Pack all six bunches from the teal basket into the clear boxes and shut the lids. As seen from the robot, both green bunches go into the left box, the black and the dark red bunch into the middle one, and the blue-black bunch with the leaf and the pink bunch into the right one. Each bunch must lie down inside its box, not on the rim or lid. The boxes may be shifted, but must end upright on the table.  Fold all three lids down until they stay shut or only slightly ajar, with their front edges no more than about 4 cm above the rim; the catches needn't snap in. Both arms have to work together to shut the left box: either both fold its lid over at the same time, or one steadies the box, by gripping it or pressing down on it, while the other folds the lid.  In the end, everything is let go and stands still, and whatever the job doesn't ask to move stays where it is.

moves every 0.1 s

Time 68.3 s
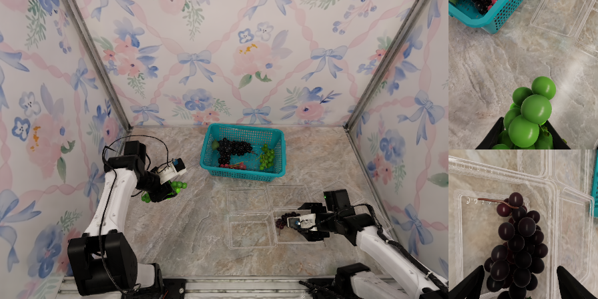C551 R575711335461584538499459591079 L459684352544586524549499413041

R496453493497499504500
R492440502496505505500
R490439508493513506500
R487462527487530508500
R485483544483546510500
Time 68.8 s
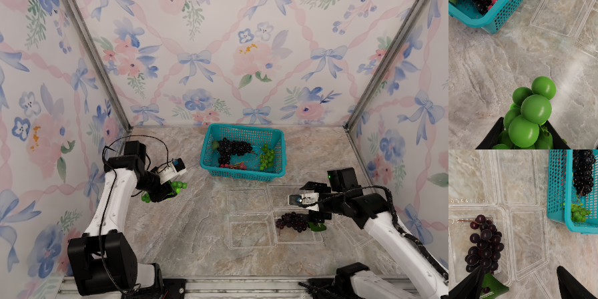C551 R571688342460581544508455589079 L459684352544586524549499413041

R485501560480558512500
R486499573484566513500
R486489581491570515500
R484482584497572516500
R485484582499572518500
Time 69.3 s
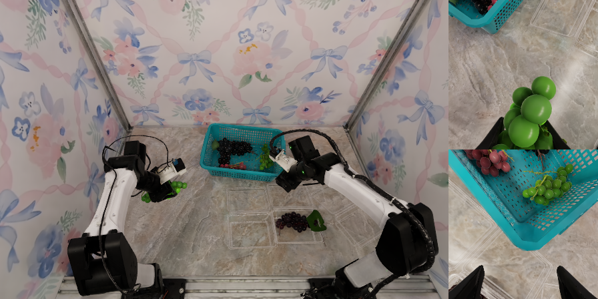C551 R562690371484588544571479568079 L459684352544586524549499413041

R486488578499572519500
R491492568499568519500
R493494559498563517500
R498496540497552513500
R501498527497542510500
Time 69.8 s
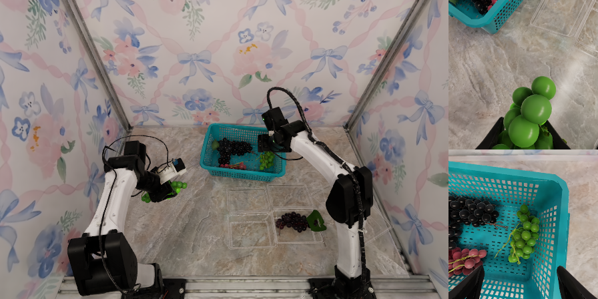C551 R552687406503585552600500494079 L459684352544586524549499413041

R507502506495528505500
R510502494495517502500
R510503489495510500500
R508501491497506500500
R506500494498504499500
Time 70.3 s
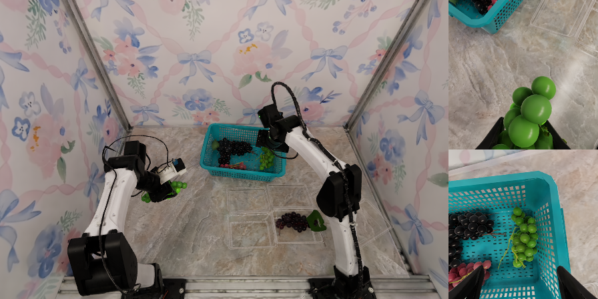C551 R553688407509587548597503476079 L459684352544586524549499413041

R505499495499503499500
R504499496
R503498497
R502498498
R501498499
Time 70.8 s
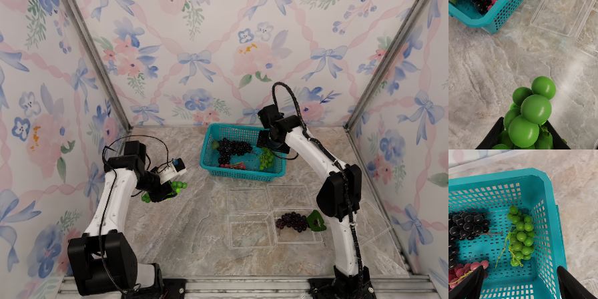C551 R554688406511588547596502474079 L459684352544586524549499413041

R500498499
R500498499
R500498499
R500498499
R500497499
R500496500
R500496500
R500496500
R499496501
